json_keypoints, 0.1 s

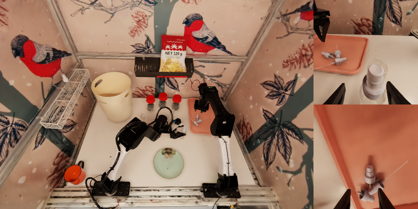R 520 -261 84, 13 0 -99, -28 -96 -4, 39. L 343 -119 87, 9 -97 -22, -100 -8 -2, 59. Camera -153 78 916, 66 -1 -75, 1 -100 3
{"right": {"points": [504.4, -260.6, 203.1, 528.7, -232.3, 85.3, 511.9, -289.3, 83.1]}, "left": {"points": [332.9, -2.4, 113.4, 303.7, -122.3, 86.1, 382.8, -115.7, 87.8]}}

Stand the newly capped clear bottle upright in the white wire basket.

{"right": {"points": [501.6, -263.7, 191.8, 520.0, -236.7, 72.5, 502.5, -293.8, 71.8]}, "left": {"points": [328.9, -8.7, 122.5, 297.1, -122.5, 77.6, 376.6, -116.6, 77.2]}}
